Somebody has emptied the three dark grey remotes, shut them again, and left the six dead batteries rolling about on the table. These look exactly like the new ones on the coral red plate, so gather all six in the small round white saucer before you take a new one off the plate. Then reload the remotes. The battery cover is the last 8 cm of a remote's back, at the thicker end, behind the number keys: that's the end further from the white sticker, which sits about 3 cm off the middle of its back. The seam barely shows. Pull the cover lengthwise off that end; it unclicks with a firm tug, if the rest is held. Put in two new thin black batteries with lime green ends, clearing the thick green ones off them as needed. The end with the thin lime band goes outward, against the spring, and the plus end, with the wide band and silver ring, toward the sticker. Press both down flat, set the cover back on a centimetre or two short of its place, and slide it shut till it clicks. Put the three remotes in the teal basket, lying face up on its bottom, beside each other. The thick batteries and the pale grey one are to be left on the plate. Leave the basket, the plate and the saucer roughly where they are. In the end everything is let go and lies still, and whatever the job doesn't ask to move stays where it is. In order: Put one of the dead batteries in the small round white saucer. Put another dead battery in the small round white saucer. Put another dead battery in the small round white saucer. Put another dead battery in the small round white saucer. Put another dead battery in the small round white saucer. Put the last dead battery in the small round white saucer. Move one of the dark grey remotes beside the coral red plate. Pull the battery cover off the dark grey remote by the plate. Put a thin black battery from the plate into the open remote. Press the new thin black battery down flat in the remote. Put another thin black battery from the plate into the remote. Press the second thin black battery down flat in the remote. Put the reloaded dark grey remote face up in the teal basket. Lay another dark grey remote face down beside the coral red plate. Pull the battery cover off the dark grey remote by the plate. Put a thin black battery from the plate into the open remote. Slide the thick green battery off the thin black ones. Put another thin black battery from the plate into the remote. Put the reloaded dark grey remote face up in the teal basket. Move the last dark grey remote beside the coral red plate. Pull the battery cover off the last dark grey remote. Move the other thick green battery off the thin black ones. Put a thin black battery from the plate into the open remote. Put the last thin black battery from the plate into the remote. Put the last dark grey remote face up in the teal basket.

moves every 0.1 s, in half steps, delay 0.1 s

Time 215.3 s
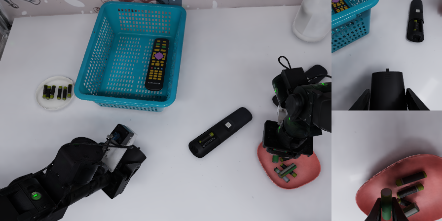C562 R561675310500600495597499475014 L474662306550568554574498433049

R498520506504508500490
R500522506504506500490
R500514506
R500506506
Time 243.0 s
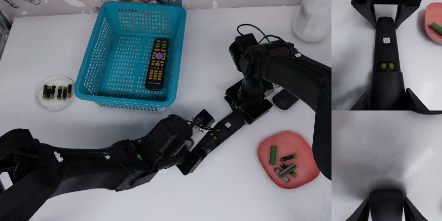C562 R545681340499600497559498419047 L517674319562567542560496420048

L500508500
L500516500
L502522502
L506524504
L508524508
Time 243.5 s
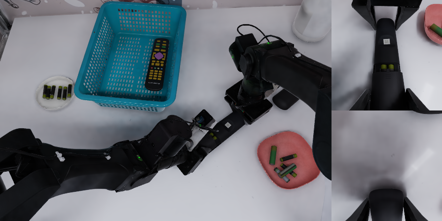C562 R545681340499600497559498419047 L517675320562566542559496420048

L512516509
L519506513
L521502517
L521502517
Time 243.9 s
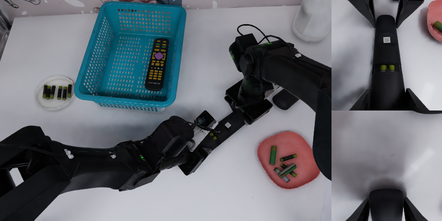C562 R545681340499600497559498419047 L519677320562566542560496420048

L517504513
L510506510
L510502508
L508504508
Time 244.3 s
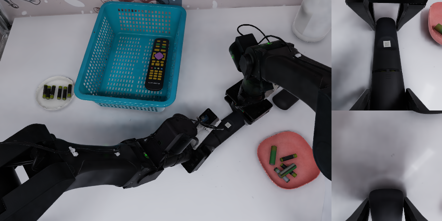C562 R545681340499600497559498419047 L520677321562566542560496420048

L508502508
L508504508
L506504506
L502504502
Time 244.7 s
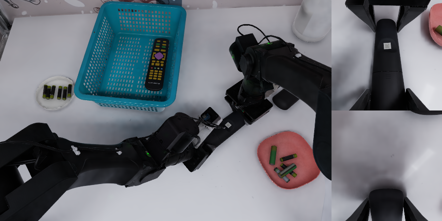C562 R545681340499600497558498419047 L521677322562566543560496420048

hold
hold
hold
hold
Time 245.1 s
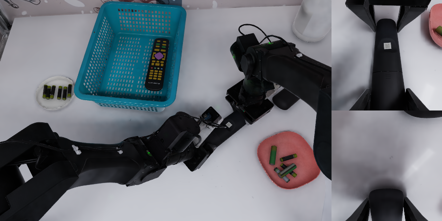C562 R545681340499600497558498419047 L521677322562566542560496420048

L498504498
L498504498
hold
hold
L498504498
R491506486494498504490 L500498500502500498490
R481512475488498507490 L500492502504500496490
R472518461480496511490 L504488506506500494490
R466524447477494513490 L508486510506498492490
R459530436471494515490 L513484513508498492490
R453536424465492518490 L517480515510498490490
R453534426465492518490 L517480515510500490490
R453534426467492517490 L517480515510498490490
R453534426467492517490 L517480515510498490490
R453534426467492517490 L517480515510500490490
R481516467484496509490 L508490508504500494490
R506496506502500498490 L502498498500502500490
R504498506
hold
hold
hold
L500500500
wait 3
L500500500500500500525
L500500500500500500525
L500498500500500500518
R498500506 L500494500
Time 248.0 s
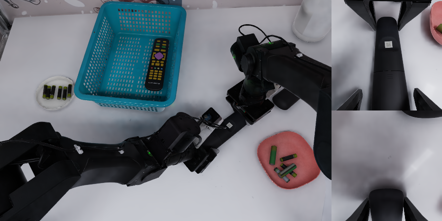C562 R545680340499600496559498419047 L521678322561567542559496420070

R498500506 L500492502
R500502504 L500492502
R500502504 L502478500
R498502504 L502466500
R498500504 L502438500
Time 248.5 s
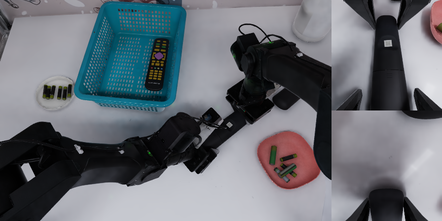C562 R545680340499600497559498419047 L521678322561567542559496420071

R498496504 L502410502
R498476502 L500384502502498494500
R496456500502500502490 L498376500500498494500
R494426494510498510490 L486382497488496495500
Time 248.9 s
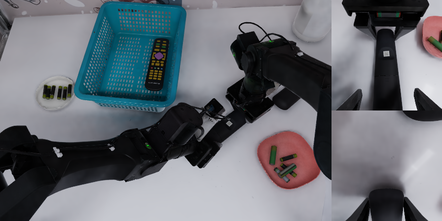C562 R545679341499600498559499419047 L522666323562566543559496420071

R491400488517496515490 L478390493476494493500
R485366485531494525490 L468388491457494488500
R481348481541490532490 L460382492445494482500
R479346479550490542490 L453380488433494475500
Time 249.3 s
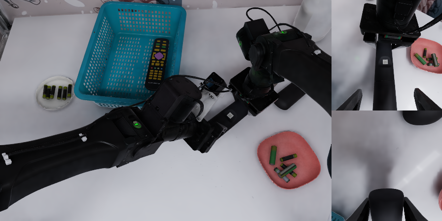C562 R544665341492599508560511421047 L521647325565565539561486422071

R475352485556488548490 L451380478425496469500
R470358493563486555490 L455392470414500462500
R462362500569484559490 L458402466410504458500
R458370504573484565490 L468418465408508452500
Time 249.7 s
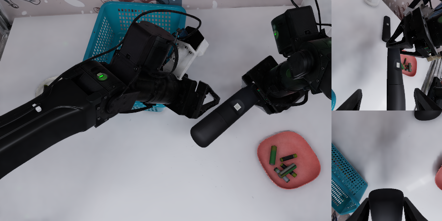C562 R542643336471590532557543430047 L515627329575562523559453434071

R454374506577482569490 L479430467408512448500
R452390510579482571490 L493458472409514444500
R452398512581482572490 L501480480413516442500
R454412512579484571490 L509506488421516441500
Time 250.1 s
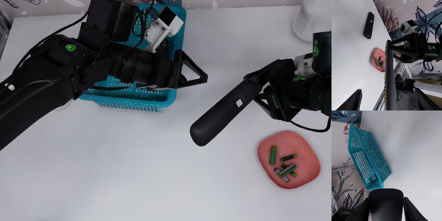C562 R539632333446565553542576450047 L510617329589545501542418460071

R458416512579484569490 L514520493429516443500
R464410512577486561490 L516512497444514446500
R470404507574486555490 L516496501458514448500
R476400505566488545490 L510478500474512455500
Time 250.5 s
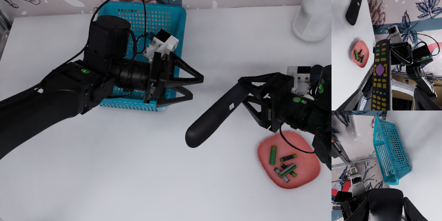C562 R534632333430534563518594471047 L512625330597520488520402494071

R484410501556490536490 L506470498484510465500
R490420498543494524490 L498470494493508476500
R496432494533496517490 L496474492497506484500
R498446492525496511490 L494484492498504492500
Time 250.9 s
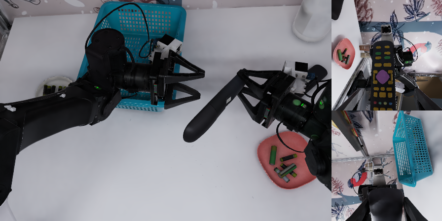C562 R532626334425511565505599488047 L514623331599503484504400503071

R498462492518496507490 L494500494
R498470492516498505490 L494510496
R500476494514498503490 L494512496
R502480496512500503490 L496512498
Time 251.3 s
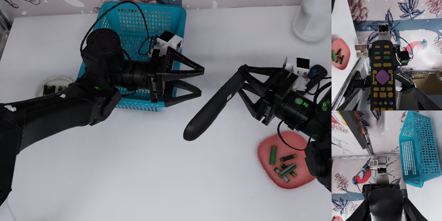C562 R532623334424506565502600493047 L514621330599500483501400502071

R502482498510500502490 L498510498
R502488498506500502490 L500506500
R500492500
hold
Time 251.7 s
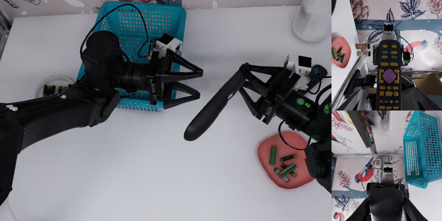C562 R532621333424502565500600497047 L513622330598500483501400504071

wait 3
L511496485504502498500
L523492471506504498500
L536490460506502496500
L546488452508502496500
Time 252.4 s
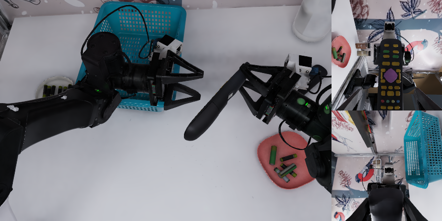C562 R532621333424502565500600498047 L514622328598500481501400504071

L540486458508500496500
L531480473508496496500
L515476487510494496500
L508474496510494496500
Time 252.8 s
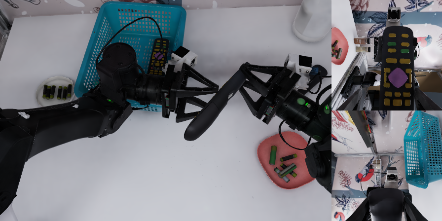C562 R532621333424502565500600498047 L520624322598501478502400505071

L506476494510496496500
L506476492508496496500
L504476492508498496500
L504476492508498496500
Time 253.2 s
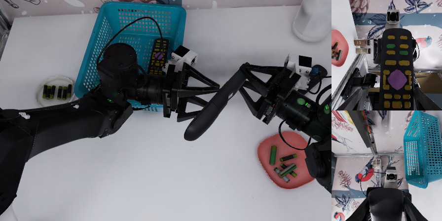C562 R532621333424502565500600497047 L521624322598501480502400504071

L504476492508498496500
L502480492506498498500
L500488498
hold
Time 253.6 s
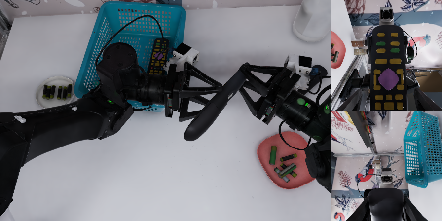C562 R532621333424502565500600497047 L521621321598499480500400500071

L498506504
L498508504
L498506502
L500504502
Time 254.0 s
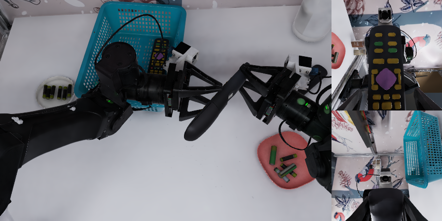C562 R532621333424502565500600497047 L521620321598500481500400500071

L500504502
hold
hold
L500502500500502500460
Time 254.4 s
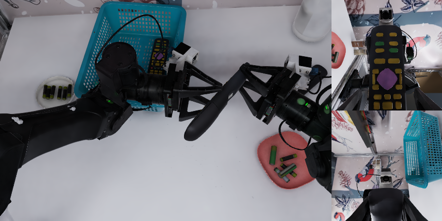C562 R532621333424502565500600497047 L521621321598500481500400501071

L500502500500502500460
L500502500500502500460
L502502500500502500460
L502502500500502500460
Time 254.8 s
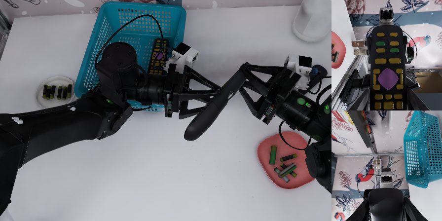C562 R532621333424502565500600497047 L521621321598500481500400501049

L502500500500502500460
hold
hold
hold
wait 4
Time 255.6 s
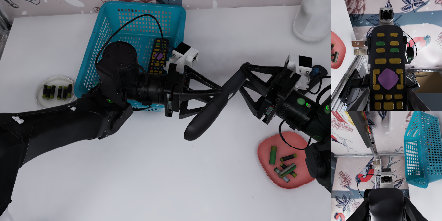C562 R532621333424502565500600497047 L521621321598500480500400501049

hold
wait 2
R500500500500500498527 L501496526504490502490
R500500500500500498527 L502490550506482506490
R517502483500500498524 L502480594513464513490
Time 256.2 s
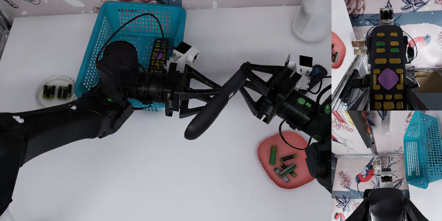C562 R532620334424502565500600497060 L522621322598501481501400500049

R535506466 L500472632519450519490
R564522459492502492500 L489478663527438529490
R582546458481504483500 L480498675528434541490
R586582496462508464500 L460534676526432555490
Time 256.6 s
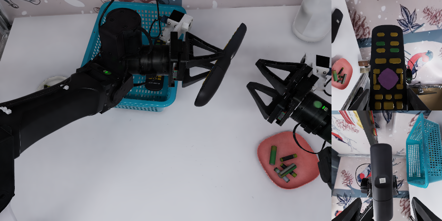C562 R540617330426501567502600501072 L523614341600508503509401490049

R581612530446510450500 L443560671525432565490
R579626557435512441500 L423586654523440577490
R585646558429516435500 L406596638524448585490
R592660550425522431500 L389606617520458591490
